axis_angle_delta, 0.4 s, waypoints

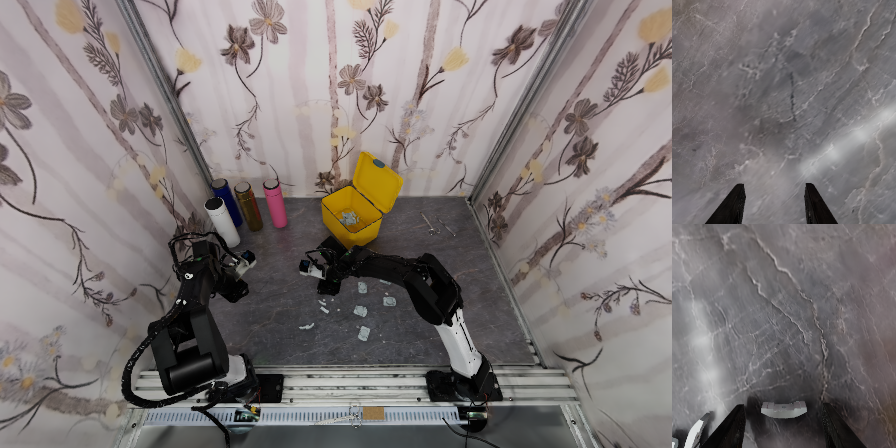R 312 100 18, 8 43 -90, 98 -19 0, 53. L 268 361 78, 28 -19 -94, -57 -82 0, 41. Camera -131 62 897, 63 -1 -77, -1 -100 1

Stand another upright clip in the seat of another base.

right position: -0.1 0.0 -0.1; rotation: -0.18 0.93 0.33 0.3; gripper: 5.1
left gripper: 4.1
